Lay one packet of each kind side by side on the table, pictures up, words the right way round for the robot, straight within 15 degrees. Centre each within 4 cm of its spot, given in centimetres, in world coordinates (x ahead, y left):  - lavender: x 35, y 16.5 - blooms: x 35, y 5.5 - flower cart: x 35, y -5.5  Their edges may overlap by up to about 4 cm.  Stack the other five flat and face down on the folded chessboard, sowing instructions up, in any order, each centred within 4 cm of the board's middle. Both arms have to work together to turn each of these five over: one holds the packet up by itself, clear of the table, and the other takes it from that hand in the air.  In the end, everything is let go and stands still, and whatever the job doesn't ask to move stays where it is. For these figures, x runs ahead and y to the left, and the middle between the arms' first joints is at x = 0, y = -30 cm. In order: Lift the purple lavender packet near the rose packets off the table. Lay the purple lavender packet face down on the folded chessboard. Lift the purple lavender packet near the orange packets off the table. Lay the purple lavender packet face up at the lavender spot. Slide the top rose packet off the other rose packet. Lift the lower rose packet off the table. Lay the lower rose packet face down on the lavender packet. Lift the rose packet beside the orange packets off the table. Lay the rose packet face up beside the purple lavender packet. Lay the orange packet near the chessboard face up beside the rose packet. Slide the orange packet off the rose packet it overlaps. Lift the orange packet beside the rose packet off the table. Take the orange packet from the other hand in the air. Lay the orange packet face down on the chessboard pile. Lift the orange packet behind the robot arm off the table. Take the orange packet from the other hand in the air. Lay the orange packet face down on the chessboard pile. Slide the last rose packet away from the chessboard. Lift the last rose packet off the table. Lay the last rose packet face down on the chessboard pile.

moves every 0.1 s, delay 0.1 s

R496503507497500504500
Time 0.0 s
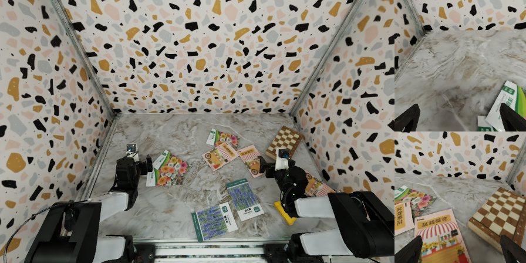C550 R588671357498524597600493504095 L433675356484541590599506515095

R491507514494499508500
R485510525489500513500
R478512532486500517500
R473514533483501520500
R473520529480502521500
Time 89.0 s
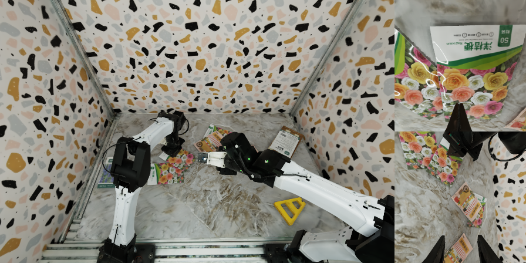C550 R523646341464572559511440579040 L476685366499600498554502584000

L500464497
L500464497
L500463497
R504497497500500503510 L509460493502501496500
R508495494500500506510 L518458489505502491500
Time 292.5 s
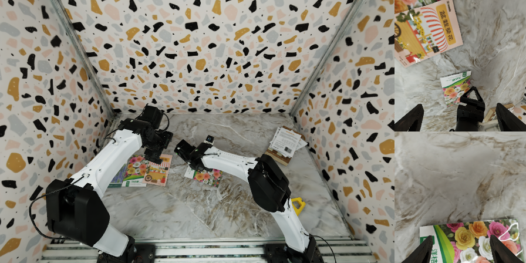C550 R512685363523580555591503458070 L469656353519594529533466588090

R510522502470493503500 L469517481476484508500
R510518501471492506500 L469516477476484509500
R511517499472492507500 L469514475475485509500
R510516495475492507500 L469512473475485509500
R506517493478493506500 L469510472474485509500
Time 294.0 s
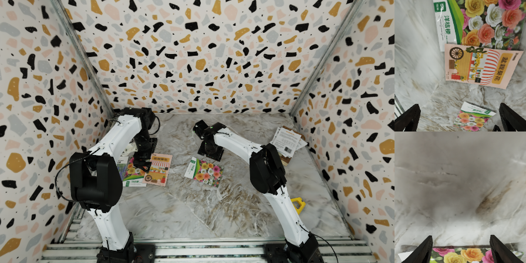C550 R519694370506598519592502462070 L452666346501599487502513599094

R488518468496497498500 L497499493496499501500
R481510463497497500500 L499499495
R477506457 L500500498
R476506455 L500500499
R482503465
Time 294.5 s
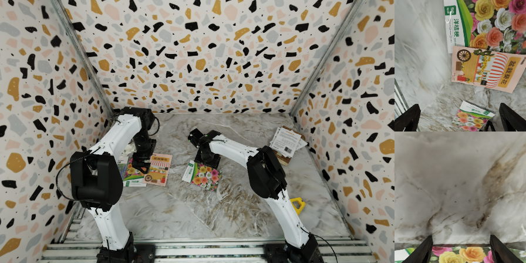C550 R514697360507598517594499465070 L451665344500598483501517598094

R489501476
R498489492
R505477502
R503467505503494502491
R499461504508487505491
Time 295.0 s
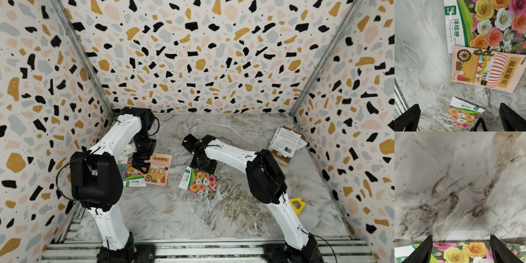C550 R510694354506598517594500465068 L451665344500598483501517598094

R497464498511481505484
R496469497513477505489
R494476499515476504494
R492480498516475503500
R491480498518475503500
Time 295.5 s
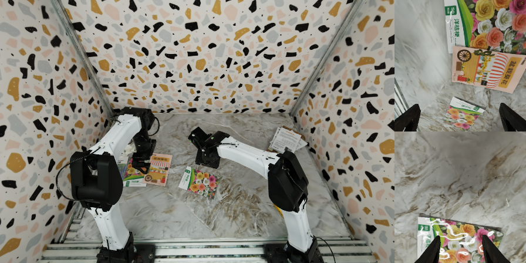C550 R513680353495596529598510483051 L451666344500598482501518598094

R491478498519475503500
R493476499521475503500
R493476499522476503500
R494476497523476503500
R494477497524477502500
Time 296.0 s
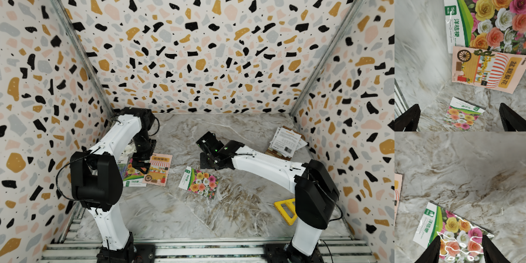C550 R514672349482588544598514512051 L451666344500598482501518598094

R495477495524478502500
R496476495525478501500
R496478495524481501500 L514502505500503500500
R496480496522483501500 L528505510500506500500
R496482497520485501500 L539508515500508500500
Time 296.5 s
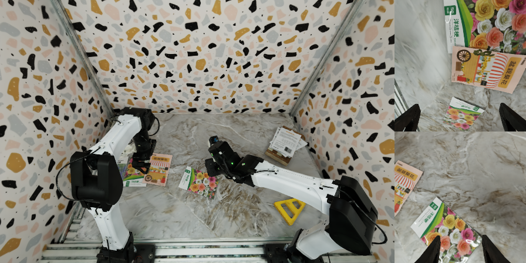C550 R518665345469575558592509538051 L452666344500599483501517599094

R494486499516489501500 L535509514500507500500
R496487497516490500500 L534511511499505500500
R497487495517490500500 L536511510499505500500
R501488491518489500500 L543511512499506500500
R499488495515491501500 L537510508499505500500
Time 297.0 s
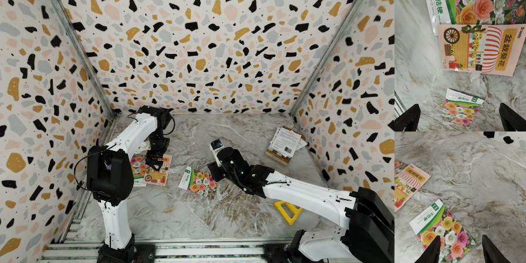C550 R520662342462565566587501549051 L465668348498599485511516598094

R498486495516491501500 L537512504498505500500
R499486494517491500500 L538512502498505500500
R502488490518490500500 L544513503498506500500
R500489493515492500500 L537512500498505500500
R500487494516492500500 L536514496497505500500
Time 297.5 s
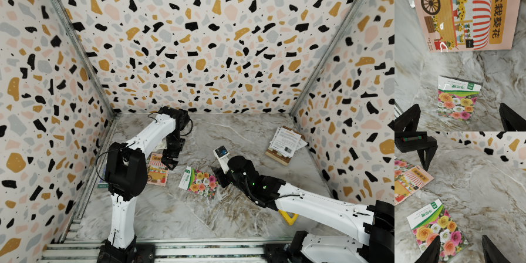C550 R523659338456555571582492557051 L480671350497599486520515597094

R501487493517492500500 L537515495497505500500
R504489489518491500500 L543517496498506500500
R501489492516493500500 L536515495498505500500
R501488492516493500500 L535517492497505500500
R501488492517493500500 L533517493498504500500
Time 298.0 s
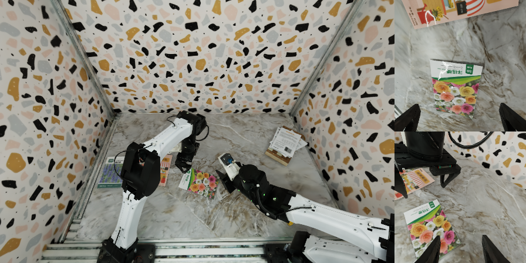C550 R527657335452545575578481560051 L494675348495599485528515595094

R504490490516494500500 L534519494498504500500
R502489491515494500500 L532519492498504500500
R500489494513495501500 L526516494498503500500
R499490495511496501500 L520515496
R499493495510496501500 L517515497499501500500
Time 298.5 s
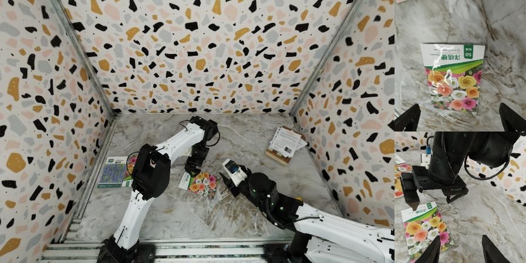C550 R530655332449535578574472561051 L504679346494599485532516593094

R499494495509497501500 L515515497
R499495495508497501500 L515515496
R498495495508497501500 L514515496499502500500
R498495495507497501500 L513515496
R498495495507497501500 L513516496
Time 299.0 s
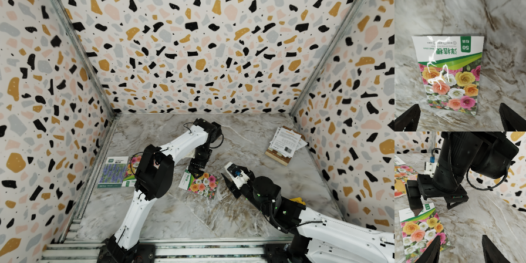C550 R532654331448530580573468560051 L507682345495599485533516593094

R498496496506497501500 L511516495497502501500
R498496497505497501500 L508516495497502501500
R497497497504497501500 L507513495497501501500
R496498497504498501500 L506510496
R496499498503498501500 L506509496
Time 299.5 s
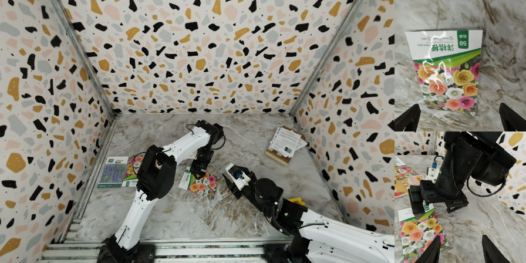C550 R532654330447528580572465560051 L509683345495599486534515593094

R496500498503498501500 L506509496
R497499498503498501500 L506509496
R496499499 L505508496
R497500499 L503505498
R498500500 L502500500
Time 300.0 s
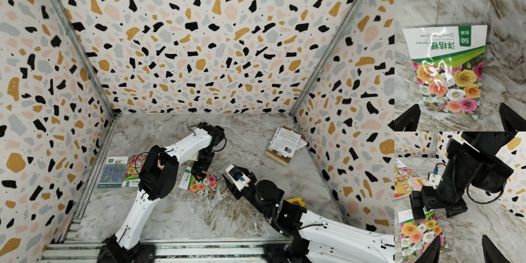C550 R532653330446525580572464559051 L510686344494598484535517592094

L501499502
hold
hold
R500502500
hold
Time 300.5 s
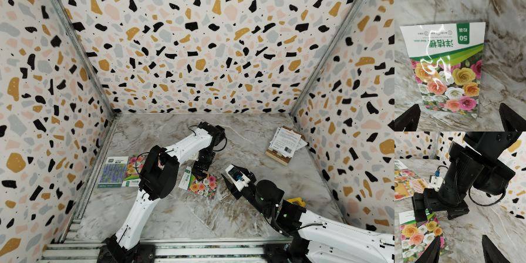C550 R531653330445524580572464560051 L510686344494599484535517592094

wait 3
L496511496
L493522492500498500500
L494528493
L499521499502498498500
L506509507505499496500
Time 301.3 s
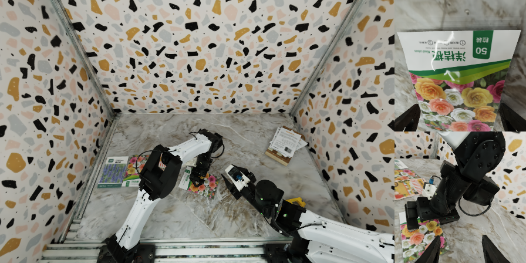C550 R531653330445524580572464560051 L507695340491597480533522592094

L505508507505499496500
L504508505504500497500
L503507505503500497500
L503506505503500498500
L502506504
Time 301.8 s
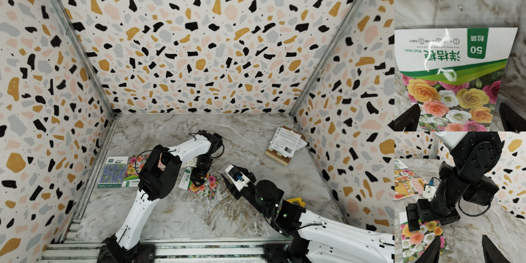C550 R531653330445524580572464560051 L508695341493598482533519592094

L501505502
L500505500
L499504496
L498504493
L496503489
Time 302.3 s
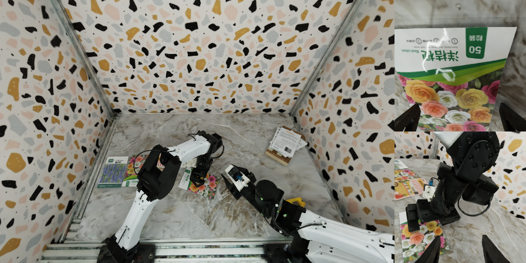C550 R531653330445524580572464560051 L508696341494599484533517593094

L495503485
L495502485
L494502483
L492502481498500502500
L492502480498501502500
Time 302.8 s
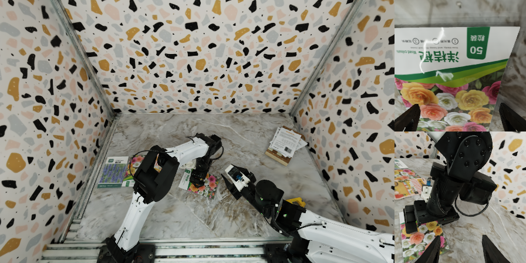C550 R531653330445524580571464560051 L508696341497599489533511594094

L492502480499501502500
L493502484500501501500
L493503487501500501500
L494504488502500501500
L495504490502500501500
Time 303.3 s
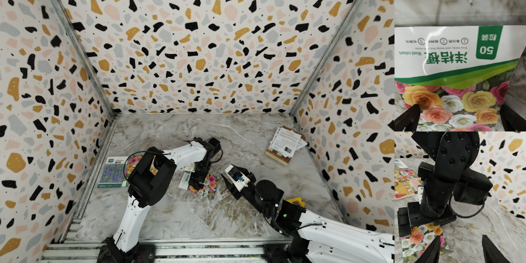C550 R531653330445524580571464560051 L508697339499600494533506594094

L496504492502501501500
L497504494502501501500
L497505495502501501500
L497505495
L497505495
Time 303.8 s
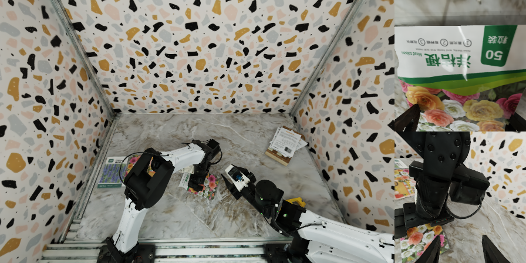C550 R531653330445524580571464560051 L507697338501600496533503594094

L497505495
L497505495
L497505495
L497505495
L497505495
L497505495
L497505495
L497505495
L497505495
L497505495
L497505495
L497505495
L497505495
L497505495
L497505495
L497505495
L497505495
L497505495
L497505495
L497505495
L497504496501501502491
L498503496501501502491
L498504496501501502482
L496506494500501503482
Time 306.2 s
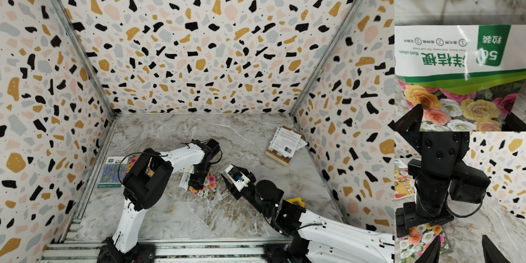C550 R531653330445524580571464560051 L508696338502600498533502594085

L495507493499501503482
L494509491498501504482
L493509489498501505482
L492509488497501505482
L492509487496501506482
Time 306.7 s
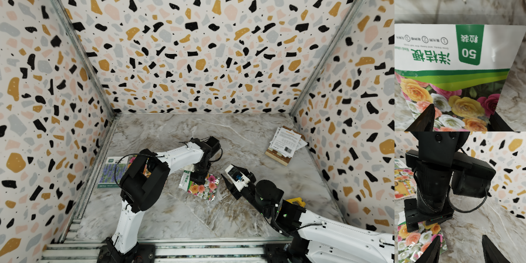C550 R531653330445524580571464560051 L509692340505600501533498594056

L491509486496501506482
L491507485495501507482
L490505484496501507482
L490502483495501507482
L489499482495501506482
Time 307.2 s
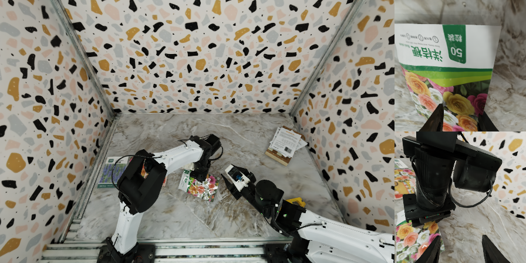C550 R531653330445524580571464560051 L509688339505600501533497594036

L489494481495501507482
L488490480496501506482
L489487480496501506483
L489484481497501506485
R506502505499498499500 L490483484497501505487
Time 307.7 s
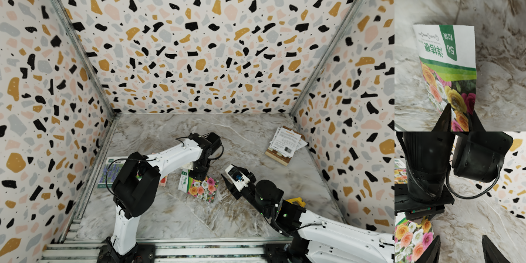C550 R531653330445524580571464560051 L507681335503600499533500594018

R513504510498496498500 L492482488498501504488
R523505514497492496500 L493480492500500503490
R528505512497487496500 L495477496502500502491
R527503504498484497500 L507472510508501496495
R522503495498481498500 L517462517511502491500
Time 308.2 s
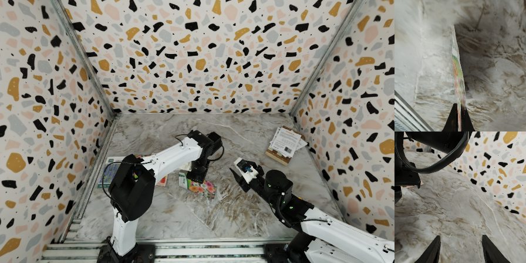C550 R543654337447528580571464560051 L505675330499600493533507594004

R511503489498481499500 L518461516510503490500
R510501486499480501500 L522464518511505487500
R514500485499481502500 L526468520511506486497
R512498486500484503500 L524473518510506487497
R504497487501484503500 L528471523512507485497
